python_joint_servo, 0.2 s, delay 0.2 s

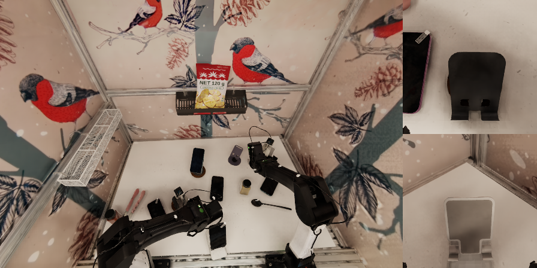R joints 14 107 70 -4 47 34, 486 -314 150, 67 -59 -46, -67 -75 -1, 92. L joints -62 88 59 -65 -42 -97, 212 146 130, 57 37 -73, 54 -84 0, 92. Camera -59 63 893, 69 -1 -72, -3 -100 -1
right.servo_j([0.240, 1.870, 1.217, -0.063, 0.818, 0.588])
right.gripper.move(0.092)
left.servo_j([-1.086, 1.538, 1.036, -1.138, -0.738, -1.684])
left.gripper.move(0.092)

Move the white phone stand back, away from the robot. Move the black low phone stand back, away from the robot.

right.gripper.move(0.093)
left.servo_j([-1.117, 1.587, 1.062, -1.159, -0.819, -1.736])
left.gripper.move(0.093)
